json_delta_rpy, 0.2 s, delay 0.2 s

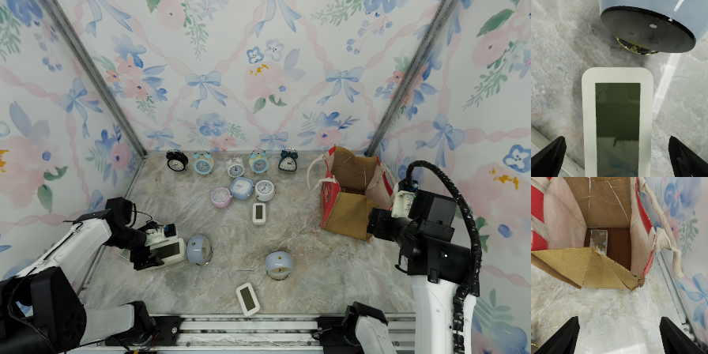R 230 -374 272, 67 -18 -72, -25 -97 1, 72. L 221 307 72, 10 -32 -94, -95 -31 0, 91. Camera -46 -48 796, 63 0 -78, 0 -100 0

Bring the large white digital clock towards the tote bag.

{"left": {"position": {"x": -2.2, "y": 5.6, "z": -0.6}, "rotation": {"roll": 1.7, "pitch": 0.6, "yaw": 0.0}, "grip": 1.00}}
